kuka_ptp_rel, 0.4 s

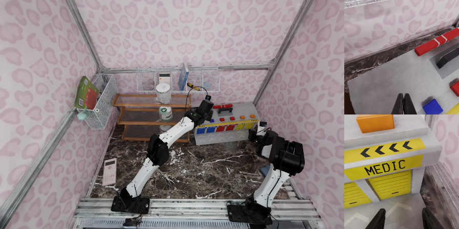R joints -24 118 50 45 -20 -5, 486 -454 55, 93 -3 -37, -5 -100 -6, 43. L joints -44 143 143 -35 -20 -13, 524 -111 201, 78 -29 -55, -35 -94 0, 0. Camera -133 25 898, 66 9 -74, 8 -100 -5

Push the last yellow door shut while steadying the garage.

R: PTP_REL {A1 -2.75, A2 -5.41, A3 2.04, A4 -8.73, A5 -5.32, A6 -4.22}
R: GRIP(44.1)
L: PTP_REL {A1 0.02, A2 -0.10, A3 -0.22, A4 0.19, A5 -0.01, A6 -0.01}
